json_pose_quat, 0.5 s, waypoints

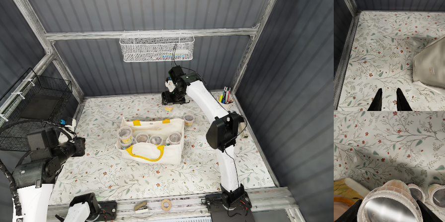R 464 -69 210, 33 34 -88, 28 -93 -25, 69. L 225 322 262, 75 0 -66, 0 -100 0, 21. Camera -115 -22 825, 64 -4 -76, -7 -100 -1
{"right": {"position": [0.464, -0.069, 0.210], "rotation": [0.153, -0.962, -0.116, -0.192], "gripper": 0.069}, "left": {"position": [0.225, 0.322, 0.262], "rotation": [0.000, 0.911, 0.001, 0.413], "gripper": 0.021}}

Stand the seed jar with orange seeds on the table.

{"right": {"position": [0.550, -0.128, 0.095], "rotation": [0.113, -0.979, -0.013, -0.168], "gripper": 0.063}, "left": {"position": [0.225, 0.322, 0.261], "rotation": [0.000, 0.911, 0.002, 0.412]}}
